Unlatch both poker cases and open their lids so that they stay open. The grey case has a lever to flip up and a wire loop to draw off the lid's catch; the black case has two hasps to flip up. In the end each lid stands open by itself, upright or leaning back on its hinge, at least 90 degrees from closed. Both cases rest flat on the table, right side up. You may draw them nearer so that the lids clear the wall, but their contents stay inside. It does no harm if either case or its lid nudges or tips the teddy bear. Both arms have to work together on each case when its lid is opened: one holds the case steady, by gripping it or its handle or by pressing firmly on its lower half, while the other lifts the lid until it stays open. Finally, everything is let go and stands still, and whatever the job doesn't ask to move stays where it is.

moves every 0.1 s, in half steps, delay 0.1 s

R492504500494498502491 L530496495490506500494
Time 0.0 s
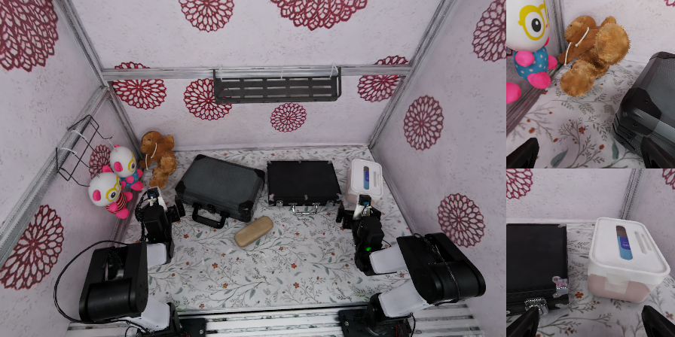C550 R599695369517524596598492484094 L419691369472532591595498530094

R484506501488496503491 L560494491480512497494
R482504501488496503495 L560490493482512497500
R478498507490496506490 L564486493480510497493
R476502507486496505491 L566494491474508497493
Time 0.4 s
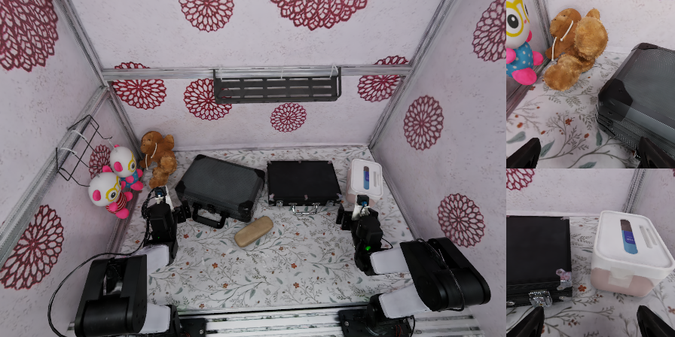C550 R597696368515530594599491487080 L428690368479538590597499524089

R478502507486496505495 L564496491474508497495
R480500507486498505490 L567490489474508497491
R480504505486498505490 L567494485472508497491
R478506505484496507494 L577494484470508497494
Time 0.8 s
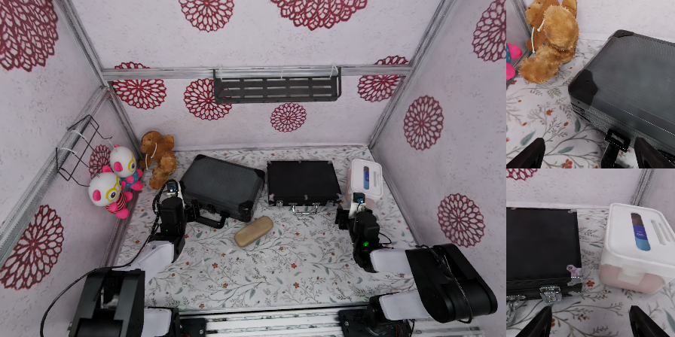C550 R593698369512537592599492490067 L441689367486549586599501515080

R478504505484496507488 L581490484472508497491
R476500505484496507489 L579490484472506497491
R470500505484496507495 L577490482474506497494
R478498503488498505500 L549494484480500499500
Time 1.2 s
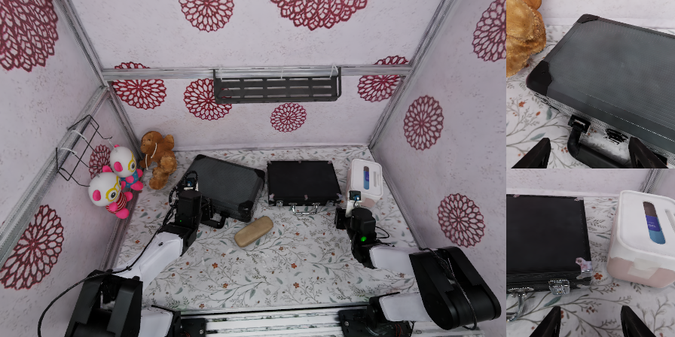C550 R590700369510546588599492493055 L456686366494559580600501507073

R478500503488498507493 L549500484480498499491
R478498505486496507493 L557504487478498501492
R472496507484496507500 L577496490480502499495
R478490507490496508500 L554492492486500499500
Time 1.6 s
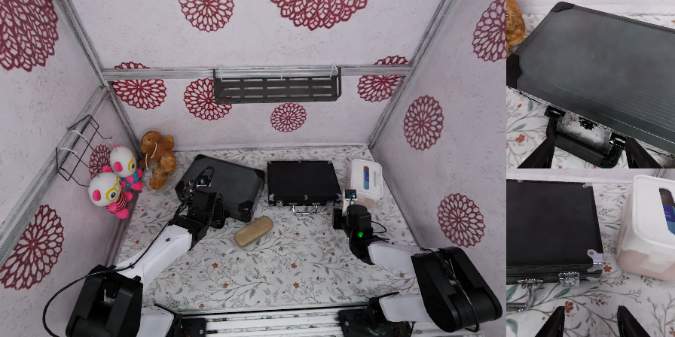C550 R587701369507553584600494495049 L467685365498566575600501502066

R476496503488496507500 L550492492488496499491
R476500501486496507500 L554494492488496501491
R470496505484496507500 L574490495490496502494
R476494507488496507500 L554490496494496502500
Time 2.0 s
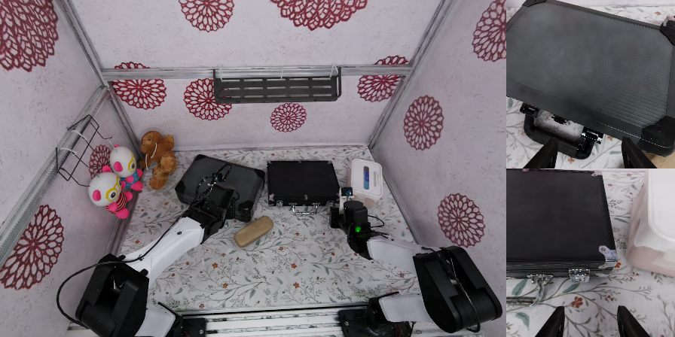C550 R584702368505559581600495498049 L477684364500569572600500500060

R476500503486496507495 L550494498496492502492
R476508501482496505495 L554496498496492502492
R470508503480496507500 L572494503498492502494
R476506503484496505500 L554494500500494502500
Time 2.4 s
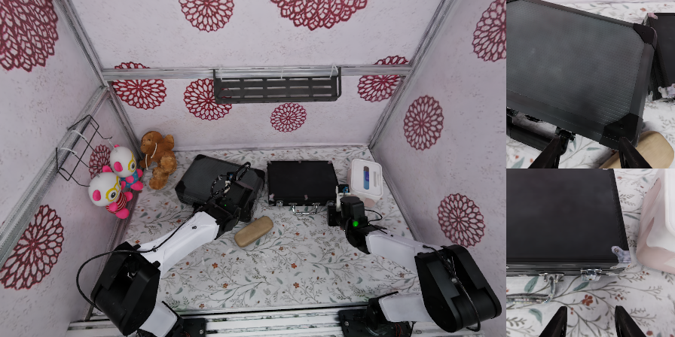C550 R580702369501565576600497501044 L490684364501571570600500499054

R486504499490498504500 L550500504500490502494
R492504498494500504500 L552506506500490502494
R494500502 L570510511500492502500
R494498504 L554508502500494502500
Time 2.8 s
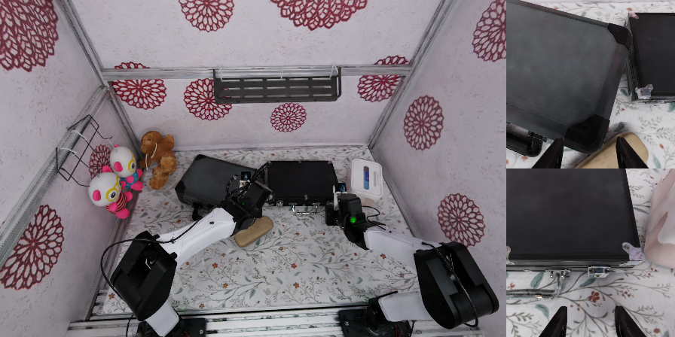C550 R579703369500568573600498501044 L499685364500571570600500500050

R494496506 L550512504500492502500
R494494506 L552518508500492504500
R496494506 L569524513500494504500
R498496504 L552522506498494504500
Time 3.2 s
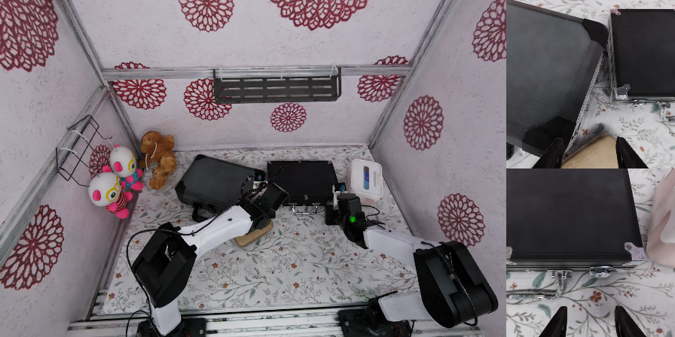C550 R579703369500568573600499501044 L510687365500571570600500500050

L548526506498494504494
L548526508500494502494
L557532513
L548530504
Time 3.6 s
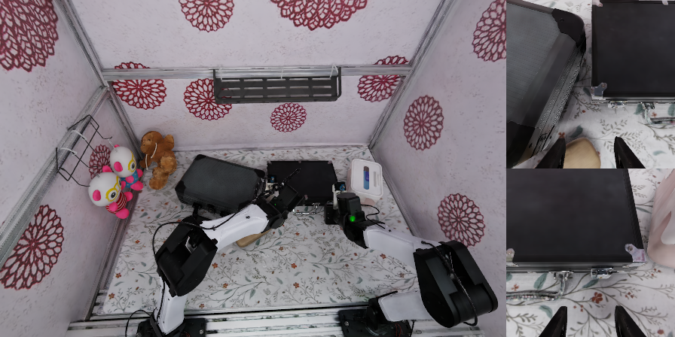C550 R578703369499568573600500501044 L521693367501572569600500500046

L540526506498496504500
L532520507
L530518509
L524522503500496504500
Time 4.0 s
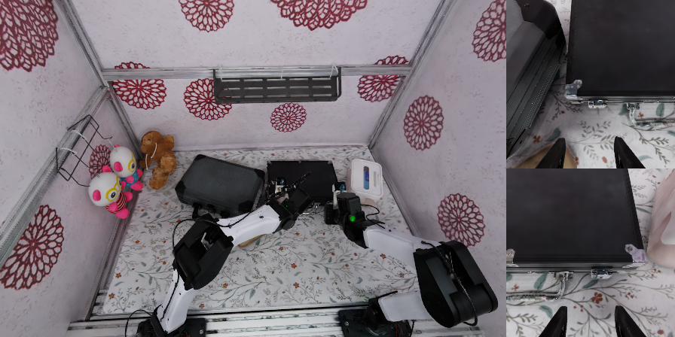C550 R578702369499568573600500501044 L529697368501573569600499499046

L518520501500496506500
L514516503500496506500
L512512505500496504500
L510512502500496504500
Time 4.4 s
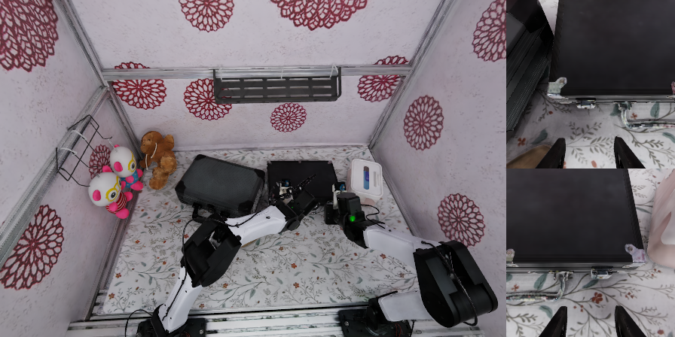C550 R578702369499568573600500501044 L532700369501573568600499499046

L510512500500496506500
L512514501500498506500
L506512500500498506500
L500510500500496506500
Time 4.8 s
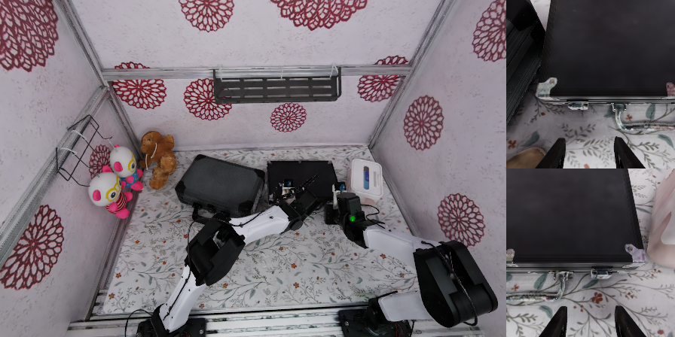C550 R578702369499568573600500501044 L534701369501573568600499499046

L498506500500496506500
L498504500500496506500
L496504500500496506500
L496504500500496506500
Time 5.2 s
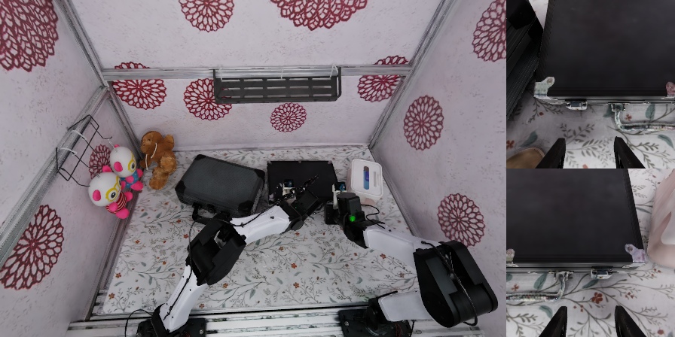C550 R578702369499568573600500501044 L534701369501573568600499500046

L496506498
L496504498
hold
hold
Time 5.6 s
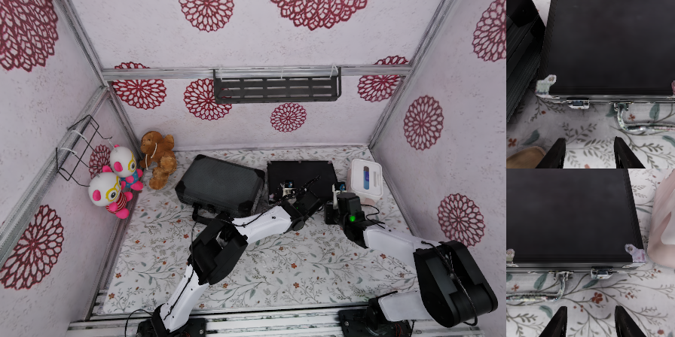C550 R578702369499568573600500501044 L534702369498574568600502501046

hold
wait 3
R508518508502500498500 L494518510498502498495
R515536519506500498500 L487536517496502500505
R519548525508498500500 L483550521494502500504
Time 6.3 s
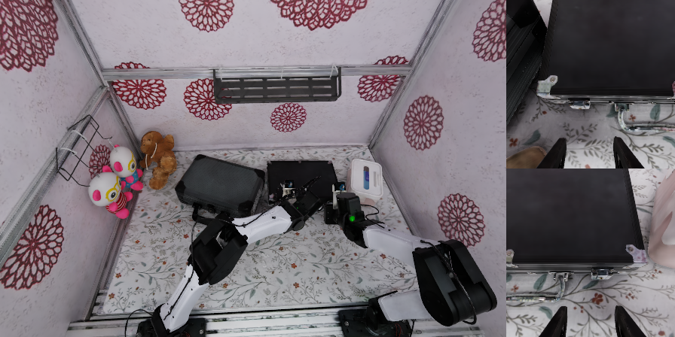C550 R578704370499568573600500501044 L534702369498573568600501501044

R523548523510498500500 L477560523492502502500
R517534519510496500500 L477554521492504502500
R507520520510496500500 L485542519494504500500
R503514518510496500500 L493532518496506498500
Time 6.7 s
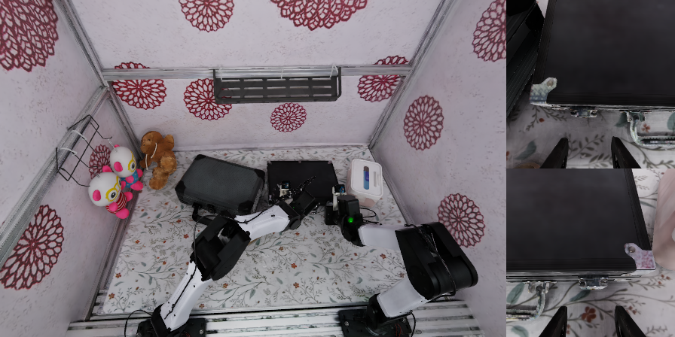C550 R582711374500566575600500500044 L531709373497574567600502502041

R501514514506498498500 L495528516496506498500
R504510508 L495524512496504500500
R504508508 L493524512
R502506510 L495522514
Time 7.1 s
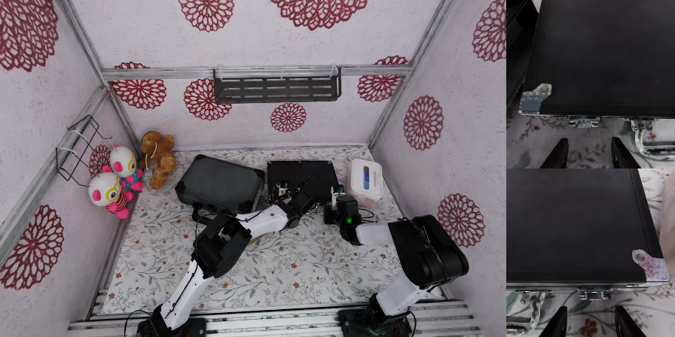C550 R581714376499566576600500501044 L531711374498575567600501502041

R503510514 L497518518
R503510516 L497514522
R503504512 L499506518
R504498508 L501502514
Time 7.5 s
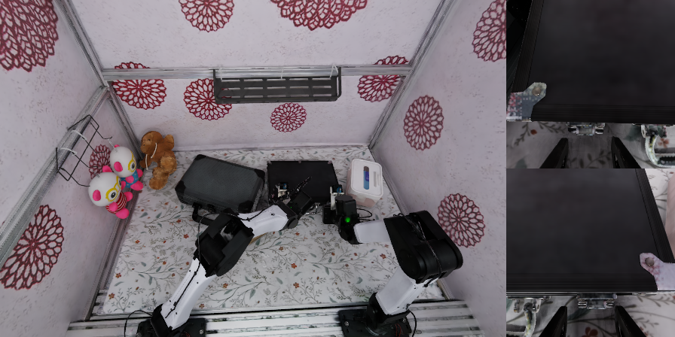C550 R581716378499566575600499501044 L530714375497575566600503502041

R504496504 L502500510498504496500
R504496504 L502500510
R504498504 L502500510
R504498502 L502500510
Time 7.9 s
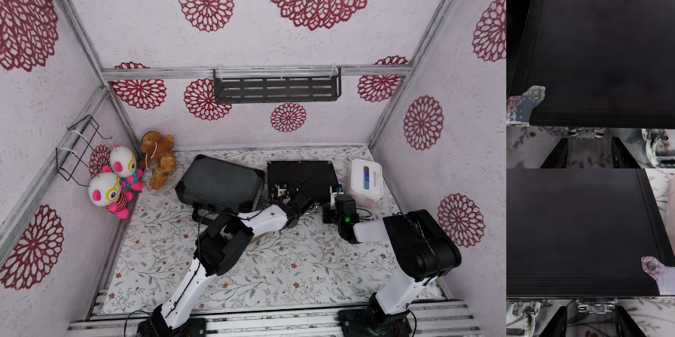C550 R581716378499565576600499501044 L531714376497576565600502502041

L500500508
L502500504
hold
hold
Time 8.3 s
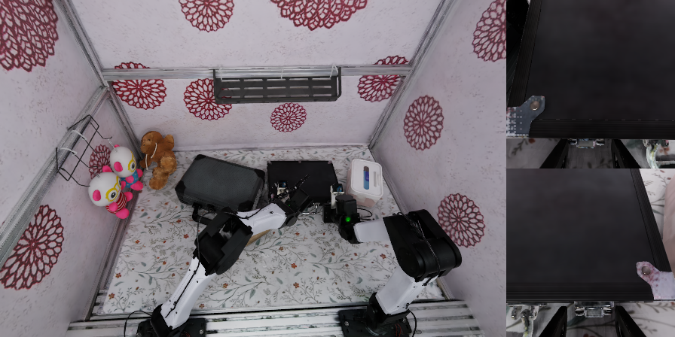C550 R582715379500564577600499501044 L531714377499576565600501501041

R500504498
R500504496
R500504496
R500502498
R500504496
R500504498
R500502498
R500502498
R500502498
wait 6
R502502496500498502495 L496500504502500500505
R504504494500498502495 L494502506
R504504496500500500480 L494502506500500500490
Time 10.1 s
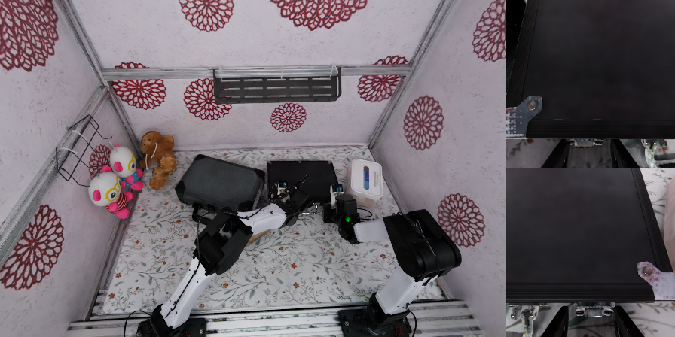C550 R582716378499565576600500502040 L531714377500576565600500500039

R502500498500500500482 L492504504500500502484
R500496502502500500491 L492504502500500502487
R500496502 L498504502500502500494
R500496502
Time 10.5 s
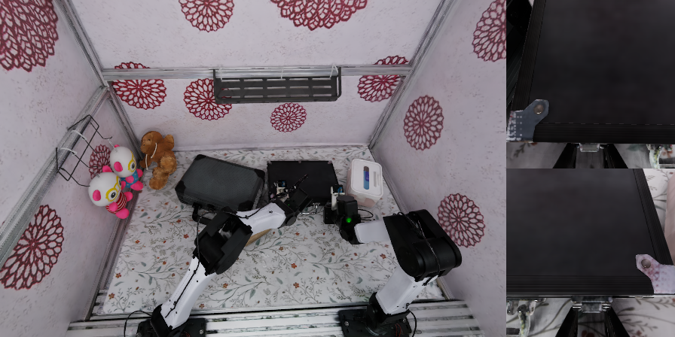C550 R582716378499565576600500502025 L530714377498576565600501501026

R500496502
R500496502
R500496498488500499500 L500502498484502499500
R500496496474500499500 L500502494468502499500
R500494492458500498500 L500500490454502498500
R501494488450500500500 L501500486446500498500
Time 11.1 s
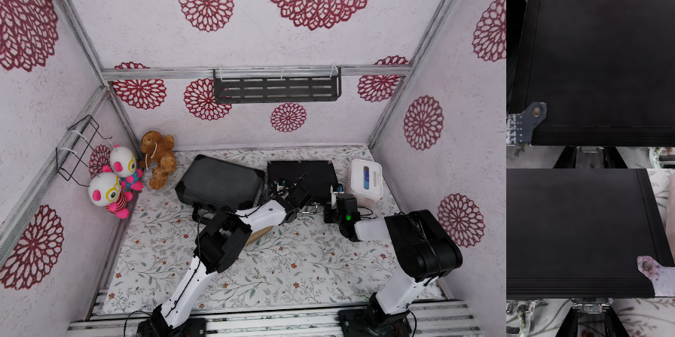C550 R582716378500571570600499501025 L530714378499582557600502500026

R499494480446498500500 L499500480444500497500
R499494476444498499500 L497500474444498497500
R497494476442498499500 L497502474452498498500
R497500474440498499500 L497508474456498498500
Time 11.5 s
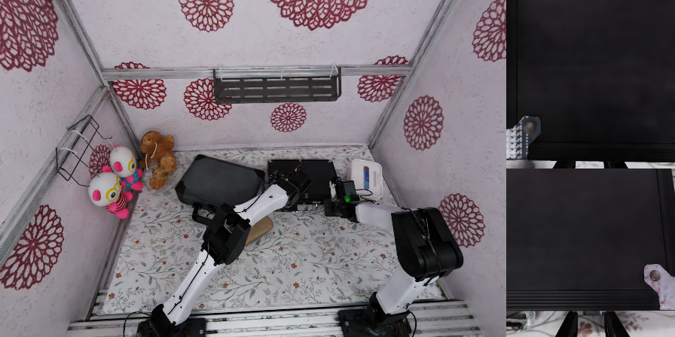C550 R583714377500587550600499501025 L530713378499594535600501500026

R497500472440498499500 L497510474468498499500
R497496472440498499500 L495508476478498499500
R497496474456498500495 L495506478486500499494
R497498478474498501505 L495506478488500501494
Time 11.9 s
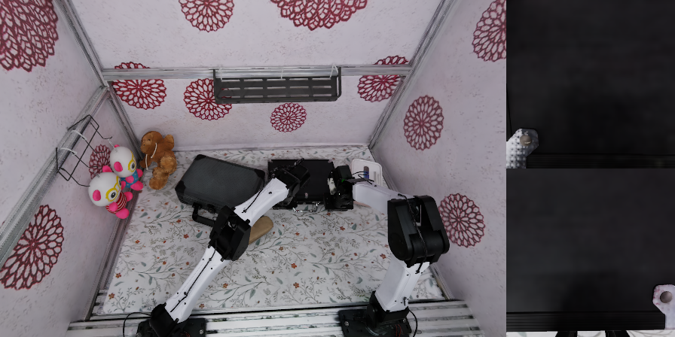C550 R583714376501597525600498501025 L531713377500596527600500500026

R497500480486498501500 L495506480490500502495
R497500482490498502500 L497504480490500502505
R497498484490498502500 L497504482490500502500
R497498476490500502500 L497504476492502502500
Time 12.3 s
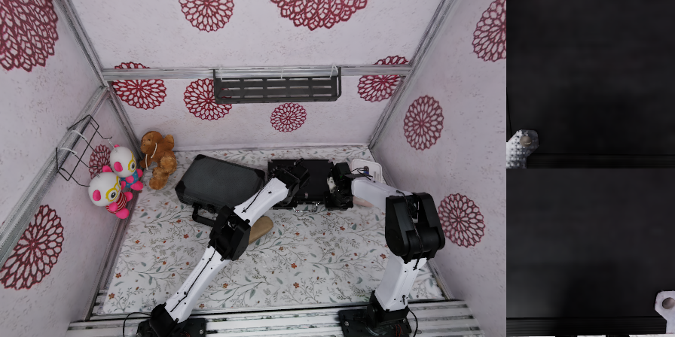C550 R583713376501597523600499501025 L531713377500596526600500500025

R496500466490502502500 L497506470492504502500
R496502452492506502500 L496508464492506502500
R499502440492510502500 L496506458492508504500
R501498426492512500500 L496502450492510504500
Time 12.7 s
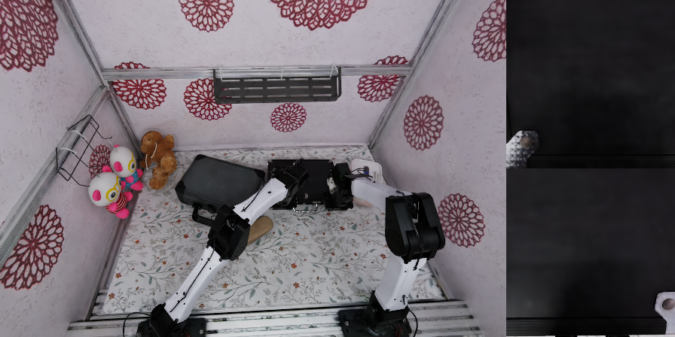C550 R582714375501597524600499501025 L530713377501596527600499500025

R504496420490514500500 L498500446492512504500
R505496430488512499500 L498502452492510504500
R507498434488512497500 L500502456494510504500
R507498440488512497500 L502502460494510504500
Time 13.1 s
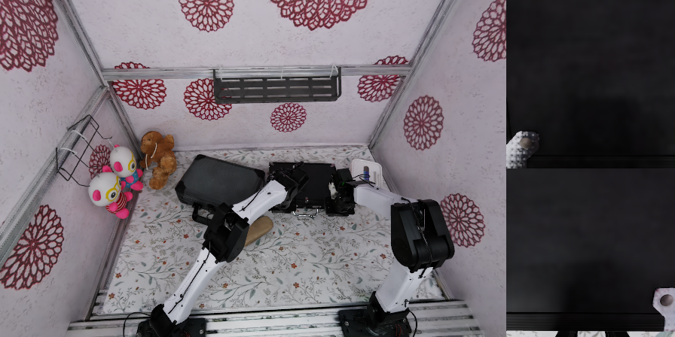C550 R582714369500597524600501497025 L530713373502597525600499496025

R507498438490512498500 L502502460494510504500
R509496442490512498500 L502500462494510504500
R509498444488512497500 L502502464496510504500
R509498444488512497500 L502502464496508504500
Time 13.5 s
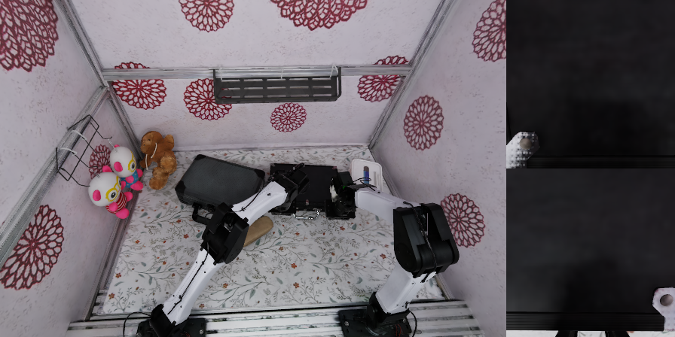C550 R582714366501597524600501495025 L530713371503597525600499493025

R509498444488512497500 L502502464496508504500
R509496442490512498500 L502502462494508504500
R508498448490510498500 L502502466494508504500
R508498454488510497500 L501502470496506504500
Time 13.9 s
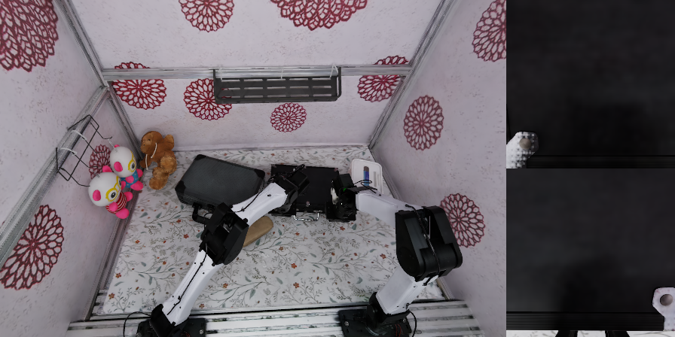C550 R582714363501597524600501493025 L530713369503597525600499492025

R508498460488508497500 L501502474496506504500
R508498460488508497500 L501502474496506504500
R508498460490508498500 L501502474496506504500
R508498462490508498500 L501502474496504504500
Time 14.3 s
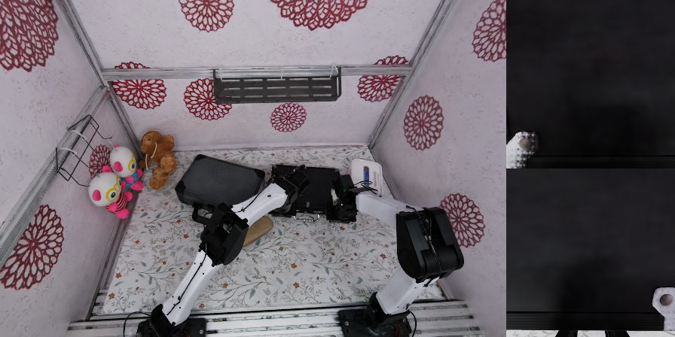C550 R582714362501597524600501493025 L530713369503597525600499491025

R508498464490506498500 L499502478496504504500
R505500472490504498500 L499504482496502504500
R505502482494502498500 L499504488
R505502488 L496504492
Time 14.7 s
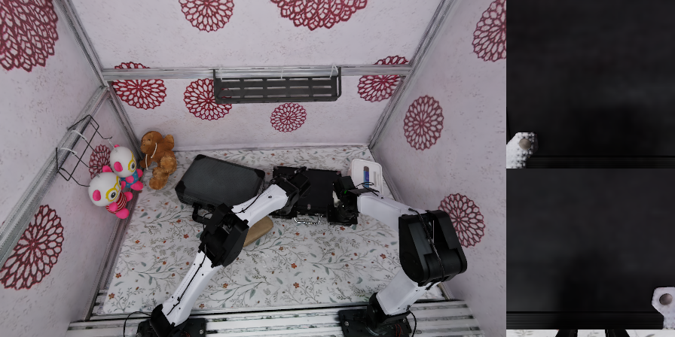C550 R582713359502598521599501490025 L531713367503597524599499489025

R504502494 L496504494
R502502496 L496502496
L496502498
L496502498
